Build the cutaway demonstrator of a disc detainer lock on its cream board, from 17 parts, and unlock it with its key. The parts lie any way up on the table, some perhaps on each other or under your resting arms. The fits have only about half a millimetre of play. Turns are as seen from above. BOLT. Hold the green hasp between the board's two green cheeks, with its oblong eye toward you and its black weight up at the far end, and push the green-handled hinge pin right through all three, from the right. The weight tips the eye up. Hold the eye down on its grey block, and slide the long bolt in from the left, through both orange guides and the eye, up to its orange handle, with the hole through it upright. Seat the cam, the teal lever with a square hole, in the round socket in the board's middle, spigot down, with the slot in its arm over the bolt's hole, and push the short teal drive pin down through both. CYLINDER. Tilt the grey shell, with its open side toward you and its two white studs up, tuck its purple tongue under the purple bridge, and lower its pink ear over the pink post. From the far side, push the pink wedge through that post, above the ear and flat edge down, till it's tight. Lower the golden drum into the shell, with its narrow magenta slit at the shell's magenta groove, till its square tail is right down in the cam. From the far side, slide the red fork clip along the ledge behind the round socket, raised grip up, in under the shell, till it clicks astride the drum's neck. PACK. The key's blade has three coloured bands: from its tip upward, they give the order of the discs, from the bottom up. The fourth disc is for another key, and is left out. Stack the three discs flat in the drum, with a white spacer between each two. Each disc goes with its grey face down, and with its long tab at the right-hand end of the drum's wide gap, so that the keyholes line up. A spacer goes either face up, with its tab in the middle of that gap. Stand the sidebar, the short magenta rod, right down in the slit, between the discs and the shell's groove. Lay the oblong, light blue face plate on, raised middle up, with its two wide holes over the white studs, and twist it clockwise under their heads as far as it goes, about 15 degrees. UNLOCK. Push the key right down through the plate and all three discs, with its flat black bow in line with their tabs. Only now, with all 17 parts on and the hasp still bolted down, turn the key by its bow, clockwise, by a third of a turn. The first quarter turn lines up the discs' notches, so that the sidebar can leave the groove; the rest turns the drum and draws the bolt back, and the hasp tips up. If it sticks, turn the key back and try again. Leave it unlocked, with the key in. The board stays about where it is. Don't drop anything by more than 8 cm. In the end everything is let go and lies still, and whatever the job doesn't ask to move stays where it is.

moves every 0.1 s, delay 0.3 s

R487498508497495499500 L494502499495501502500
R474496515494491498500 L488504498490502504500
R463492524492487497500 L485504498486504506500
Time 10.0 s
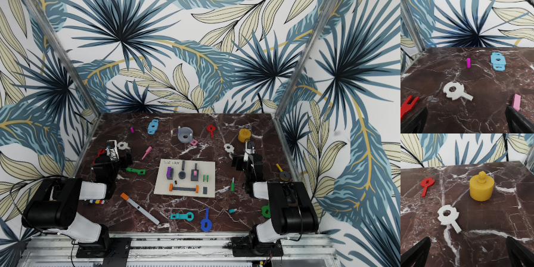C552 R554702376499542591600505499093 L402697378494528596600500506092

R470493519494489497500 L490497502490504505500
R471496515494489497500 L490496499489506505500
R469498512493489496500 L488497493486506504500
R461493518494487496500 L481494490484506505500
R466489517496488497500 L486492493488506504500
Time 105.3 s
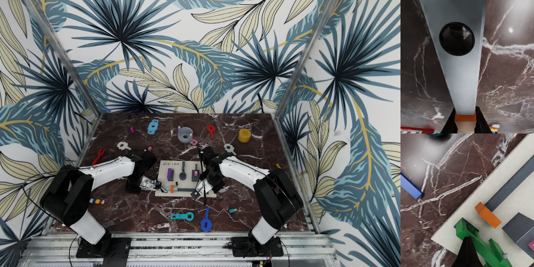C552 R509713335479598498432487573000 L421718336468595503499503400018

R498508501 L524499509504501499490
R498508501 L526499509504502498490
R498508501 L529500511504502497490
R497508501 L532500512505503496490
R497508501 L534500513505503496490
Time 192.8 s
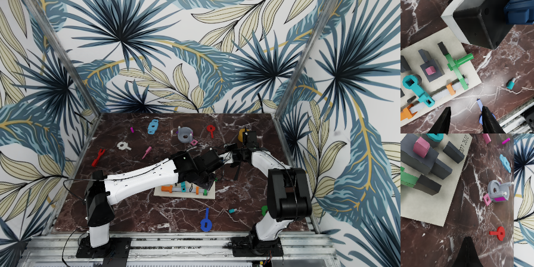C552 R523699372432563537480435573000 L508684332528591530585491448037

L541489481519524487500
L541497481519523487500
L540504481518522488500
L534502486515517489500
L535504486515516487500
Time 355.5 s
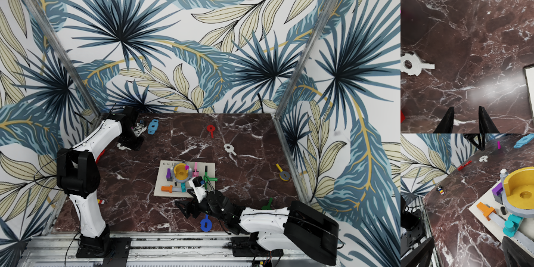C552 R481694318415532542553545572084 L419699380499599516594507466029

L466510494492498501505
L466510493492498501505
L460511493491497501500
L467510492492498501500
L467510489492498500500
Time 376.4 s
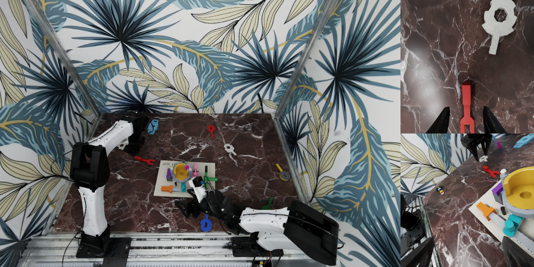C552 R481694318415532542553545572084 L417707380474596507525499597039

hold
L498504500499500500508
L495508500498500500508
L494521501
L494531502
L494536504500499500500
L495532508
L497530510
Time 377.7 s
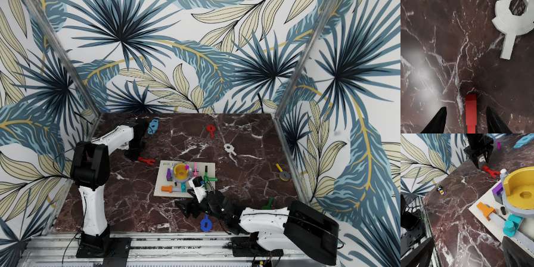C552 R481694318415532542553545572084 L415716379474596506525500597047

L496521502
L499514504
L503507505501500500500
L503507505
L502507505
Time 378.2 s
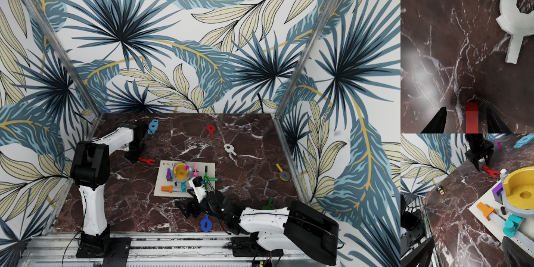C552 R481694318415532542553545572084 L414719379474596507525500597047

L500507505
L500507505
L501507505
L501507504
L500507503
L500505502
L500501502
hold
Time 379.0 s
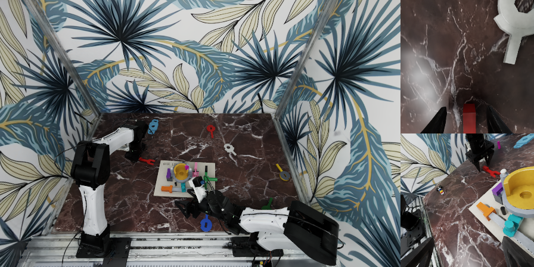C552 R481694318415532542553545572084 L414720379474596507525499597047

hold
hold
hold
hold
hold
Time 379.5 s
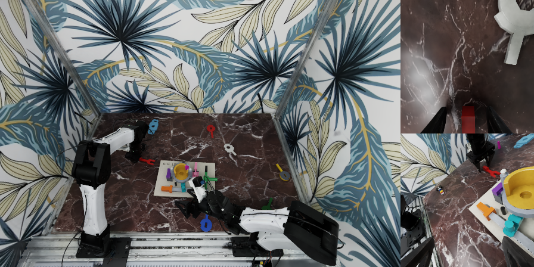C552 R481694318415532542553545572084 L414721380474596507525499597047

R497486500499500498500 L501498501500500500460
R494471501497500495500 L502496502500500500460
R493464502497500495500 L503495502500500500480
R498464504499498492500 L502496500500501500493
R506478503499497487500 L502497497499501500493
R509483504500495484500 L501497496499501500493
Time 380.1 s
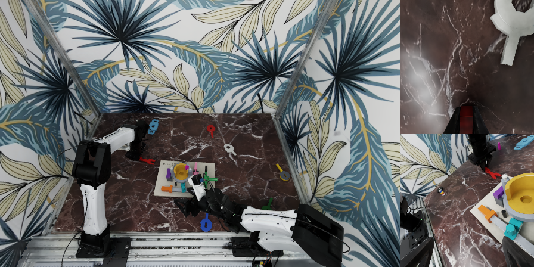C552 R479688319415532542552545572084 L414721381474596508524498597013

R509491510501493479500 L501497496
R508501514502490475500 L501497496
R509513515501489473500 L501483494
R509521512499488473500 L500468493
R509520507499488477500 L501459494500500501490
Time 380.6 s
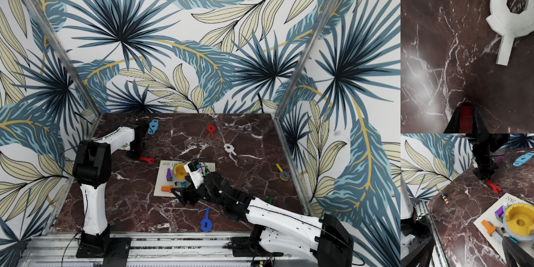C552 R479671325418540541555537575084 L414721382474596509524498597013

R510518509499487478500 L514457504501509499490
R512517514498485478500 L526461511501517498490
R509513509498488484500 L523473508500516498490
R512515509496485484500 L527484509500519498490
R516517507493482484500 L530494511499522498490
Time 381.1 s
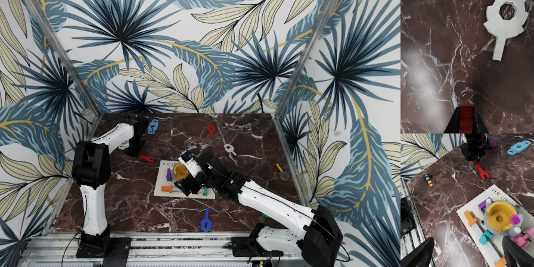C552 R482676332428560534556523579084 L416713382474596508527499596013

R512512506494485487500 L525497510499519498490
R517512508491483489500 L531499512500521498490
R521513506488480489500 L533501511499523499490
R526511514484478491500 L540500514500526499490
R532512514482477494500 L544499515501528499490
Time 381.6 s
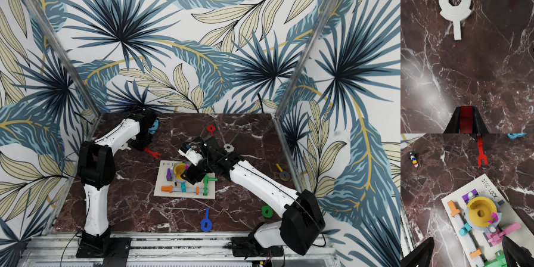C552 R487680341437574523550517585084 L426706387478596516548497588013

R524509498484480497500 L532499509500521499490
R523505494484481502500 L529499508500519499490
R524500496484483507500 L529499509501519499490
R521498501485485509500 L528499508501518498490
R526504506485489510500 L532500507501520498490
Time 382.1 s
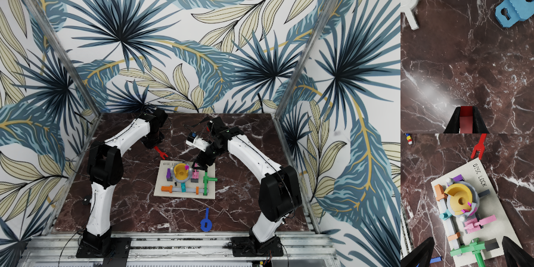C552 R497684353442582502538525589084 L439706391482596522570497571013

R524506504484490512500 L533499507501520499490
R522506505485492513500 L533499508501520499490
R519516496483495511500 L533499506501519499490
R515524485480496510500 L532500504501519499490
R511531478477497509500 L532499504501519499490
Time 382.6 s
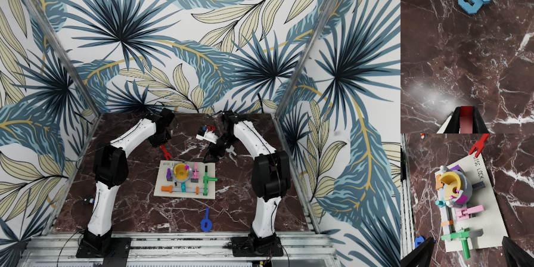C552 R508686362437576486526537589084 L449705393486596526584497555013

R507525479480498507500 L525499504501515499490
R503527473482498505500 L528499503501516499490
R500527468484498503500 L530499502502518499490
R498528467485498503500 L532499502502519499490
R497519476488499503500 L540499501503522499490
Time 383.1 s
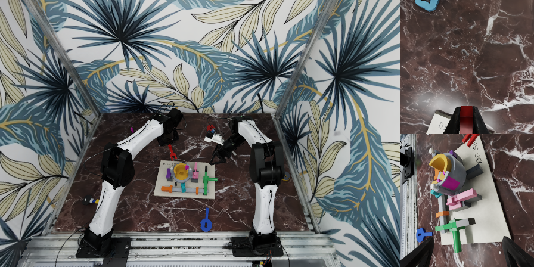C552 R515698362433569473521553582084 L460704394491595530594498535013

R497508486492499503500 L543498503503523499490
R497501490493499503500 L536499504503519498490
R497499489493500503500 L532500502503518499490
R497499489493500503500 L527501500503516500490
R497499489492500503500 L526500502503514500490
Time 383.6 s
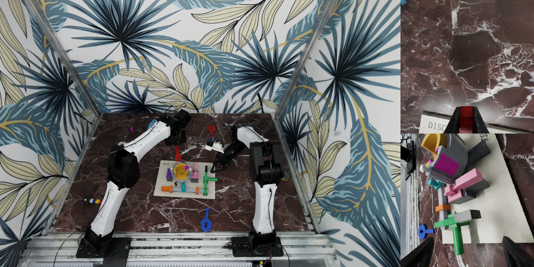C552 R515705357433567467521559578084 L471704393496594533599499515013

R498499489492500503500 L522503503503511499490
R499500490493500502500 L515507503503507498490
R499498492495500501500 L508509502502504498490
R499498495 L506508503502503498490
R500498498 L507502504503502497490
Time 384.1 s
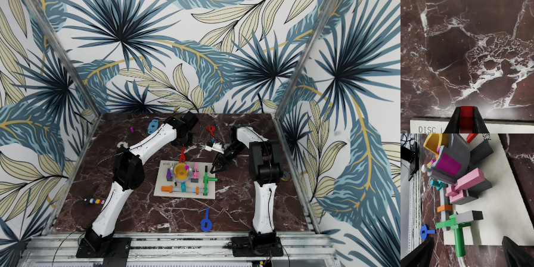C552 R515706356432565465519562576084 L479705392500594534600501499013

L508501505504502497490
L507503503503502497490
L507502502503502497490
L508498503504502496490
L508494504504502496490
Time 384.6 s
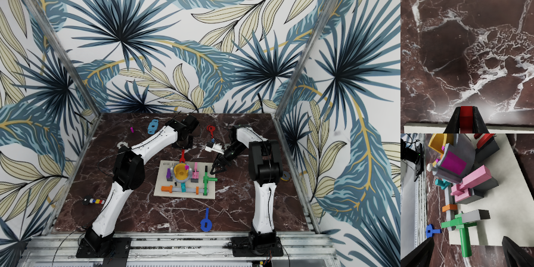C552 R515705354431562463519565574084 L479710391499594533600502498013

L508494504504502496490
L508494504504502496490
L508494504504502497490
L508494504504502497490
L508494504503502497490
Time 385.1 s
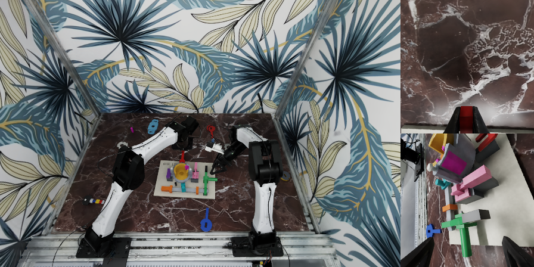C552 R515705354431562463519565574084 L478711390499594533600502498013

L507495504503501497490
L505495504502500497490
L503496503
L501497501
L499498499
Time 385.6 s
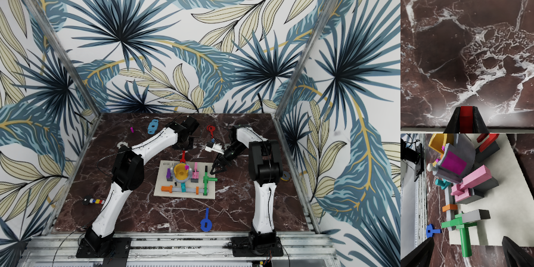C552 R515705354431562463519565574084 L480711391501594535600501496013

L499498499
L499498499
L499498499
L499498499
L499498499
L498498499
L498498499
L498498500
L498497500
L498497501
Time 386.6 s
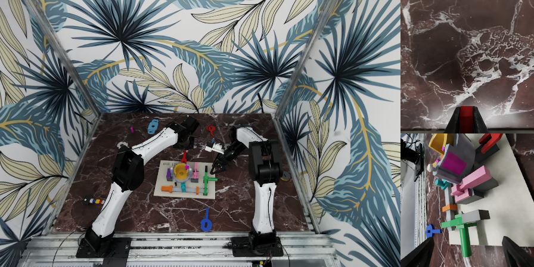C552 R515705354431563463519565574084 L481710391503593536600499496013

L499497501
L499497502
L500497502
L498499502
L497502501499500501490
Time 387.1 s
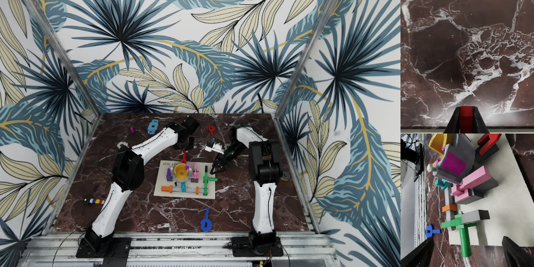C552 R515705354431563463519565574084 L481711391502594535600499496013

L498502501
L499503500
L499506500
L498509499
L498509499
L498509499
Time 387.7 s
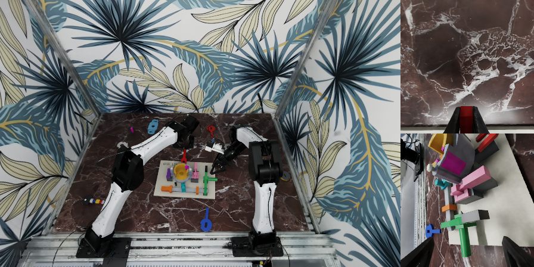C552 R515705354432563463519564574084 L481709391503593535600499496013

L498509500
L498508500
L499508499
L499508499
L499508499
L499508499
L499508499
L499507499
L500504500
L500502500
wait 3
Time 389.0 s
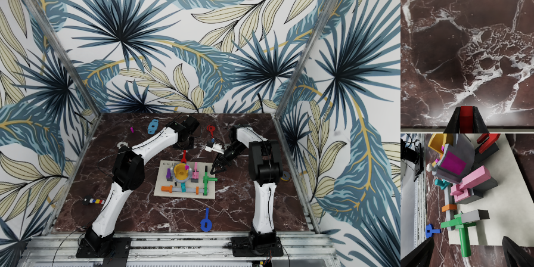C552 R515705354432563463519564574084 L480711391502594534600500496013

hold
L501497498501500499490
L503495497
L503496496502501499490
L502495496
L500497494501500499490
L500499492499500500490
L500500490
L498503491496500501490
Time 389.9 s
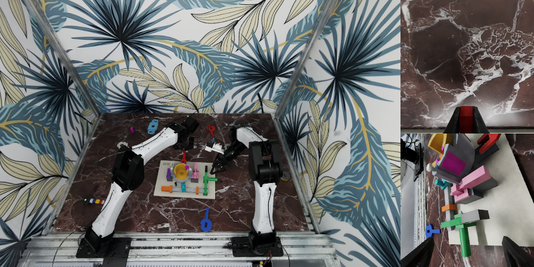C552 R515705354432563463519564574084 L480711391502594535600499496013

L496505492494499501490
L495507493493498500490
L499505492494499500490
L501503490495500500490
L502502488496500500490
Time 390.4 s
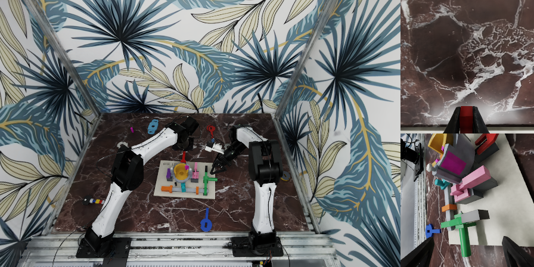C552 R515705354432563463519564574084 L480711390502594533600500495013

L503501487496500500490
L504500487497500500490
L503500489
L505499489498500499490
L506498489499500498490
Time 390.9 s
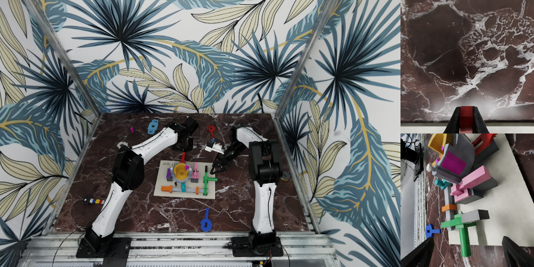C552 R515705354432563463519564574084 L479712388501596529600500495013

L506498487
L506498484
L506498485
L505498485
L504498486500499500490
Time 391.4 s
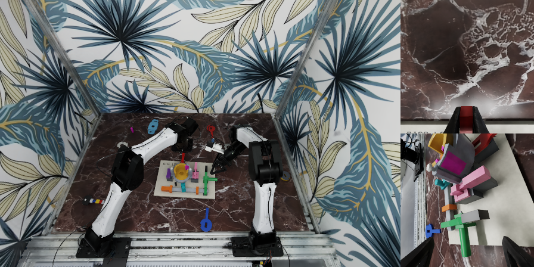C552 R515705354432563463519564574084 L479713386502596528600500496013

L504498483
L504498482
L504497484
L504497485
L503497485
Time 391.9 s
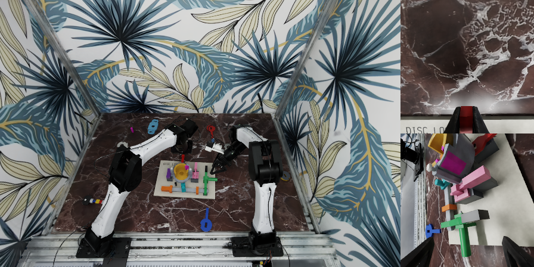C552 R515705354432563463519564574084 L479713384502596528600499496013

L503497486
L502498485
L502498484
L501498484
L502500487498500501490
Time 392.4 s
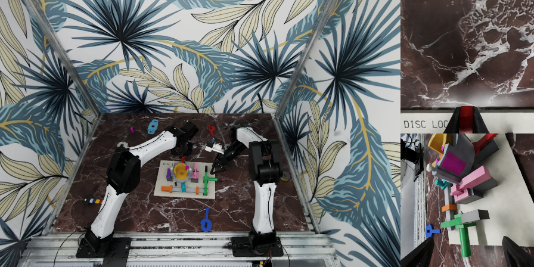C552 R515705354432563463519564574084 L479713381502596528600499496013

L503501492
L502501493
L503500494
L504500495
L504500495
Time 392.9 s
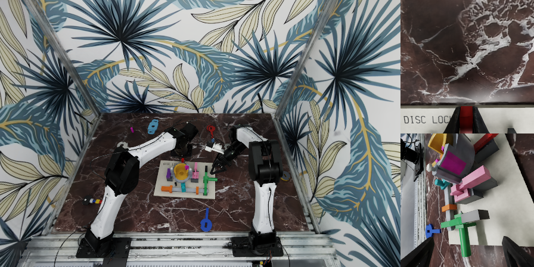C552 R515705354432563463519564574084 L479713379502596527600499496013

L504500495
L504500495
L504500495
L503500496
L502500498
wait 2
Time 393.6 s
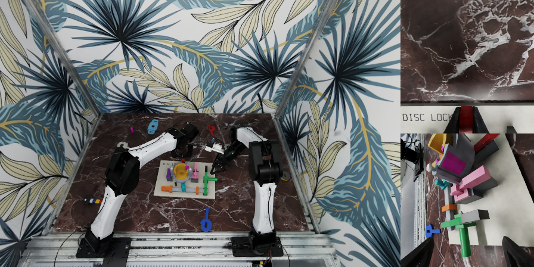C552 R515705354432563463519564574084 L479713378501596527600500496013

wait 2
L499500498499500500490
L499501495498501500490
L499501495
L499501492
L499502490497501500490
L499502487497501500490
L498503483496501500490
L498503481496501500490
L498504479496502501490
L498504481496502501490
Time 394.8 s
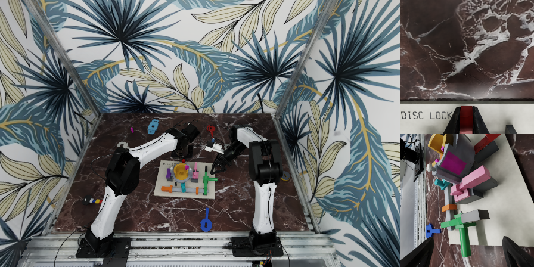C552 R515705354432563463519564574084 L479713378501596526600500496013

L497504481495501501490
L496505479493501502490
L495505476492502502490
L495505473491502502490
L494505471490502503490
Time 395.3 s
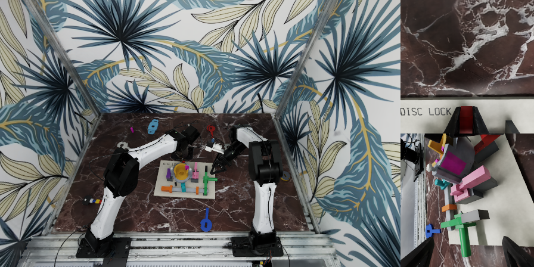C552 R515705354432563463519564574084 L480713376501596527600500495013

L494506469489502503490
L494506471490502502490
L493506469489502503490
L493506466488502503490
L493506464487503503490
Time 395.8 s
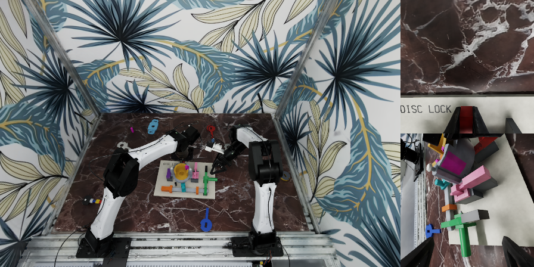C552 R515705354432563463519564574084 L480713375501596526600500495013

L492507462487503503490
L492507461486503503490
L492507461486503504490
L492507461486503504490
L492506464487503504490
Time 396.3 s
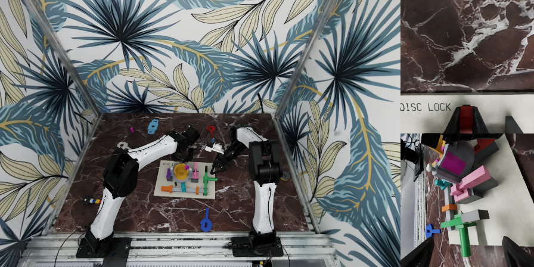C552 R515705354432563463519564574084 L480713374501596526600500495013

L492506468488502503490
L493506470489502503490
L493506473490502503490
L493506476491501503490
L493505479491501503490
L493505482492501502490
L494505485493500502490
L494505488494500502490
L494504491495500502490
L494504494496500501490
L494504497498499501490
L495503500
L495503502500499500490
L496502505501498500490
L496502507
L496501504
L497500501500499499490
L498500500
L497501500
L497500500
L497501500
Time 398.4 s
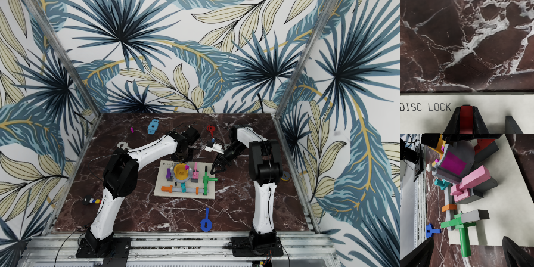C552 R515705354432563463519564574084 L480713374501596526600500495013

L497501500
L497501500
L497500500
L498501500
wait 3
R502491508501503492500 L499500499499500500526
R504482516502505484500 L499499499499500500526
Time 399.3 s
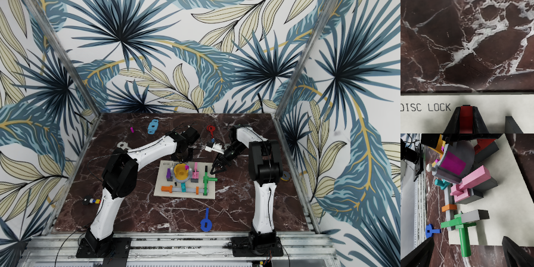C552 R515705354432563463519564574084 L480713374502596527600500496013

R505479528506509479494 L499499500499500500519
R505479531508511477494 L500497501
R506491533508515476493 L500497501
R507501538509517476500 L500497501
R507506542510518478494 L499484496500501502500
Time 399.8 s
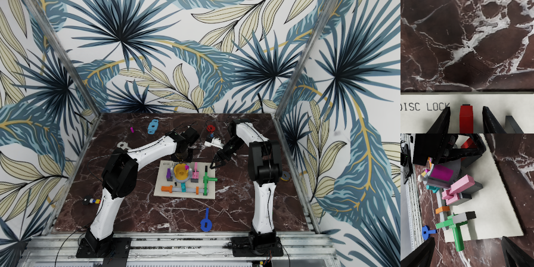C552 R516702361439573469531558575081 L480713373502597526600499496038

R506509544511519481500 L499469491
R505510537510516485500 L499466490501501502500
R504513534509515487495 L500456490504502500500
R502514534509515489495 L503446490506502498500
R501512536510515490500 L505438491508503497500
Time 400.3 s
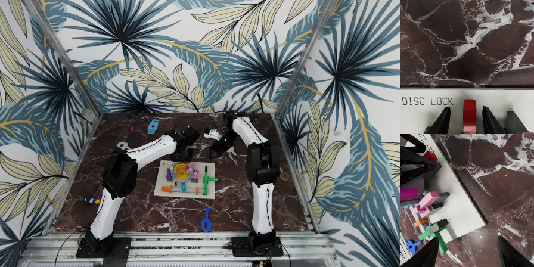C552 R518702374456589487558540572072 L478712372500597523600501497038

R500509539512515491494 L502441484510504497500
R499507540513516491494 L497449475511506498500
R499505538513515492500 L493461471510507499500
R498503537513515493494 L491467470510507499500
R499501538513516494494 L491469473511507498500
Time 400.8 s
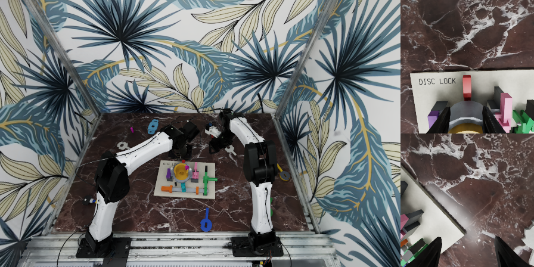C552 R519706383467594500574526562064 L479696367503596527600499493038

R499500538513516495500 L491469474512507497500
R498498539514517496494 L490471472514508496500
R498497539515517497494 L488475471515508495500
R497496538515516497500 L488480472515508495500
R497495538515516498494 L488487475515508494500
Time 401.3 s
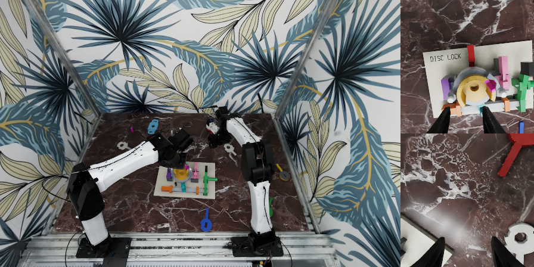C552 R519708393476596515586513550056 L474687352507594532599498485038

R496493539516517498495 L488494476515508493500
R496492537516516499500 L488499477514507493500
R496491535515515500495 L490500482512506494500
R496490532514513500495 L494500489511505494500
R497490529513511500500 L495501493509504496500
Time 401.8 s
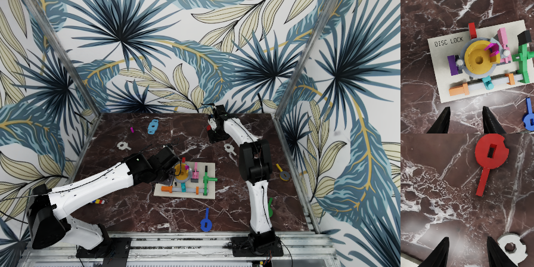C552 R519708402484594529594505534047 L466685336515590540597495476038

R497490526512510500500 L496501494508503497500
R496491523511508500500 L498499496508503497500
R496491522511507500500 L499498498508502497500
R495492520510505500500 L500497500507502497500
R496492519509505500500 L501495501507502497500
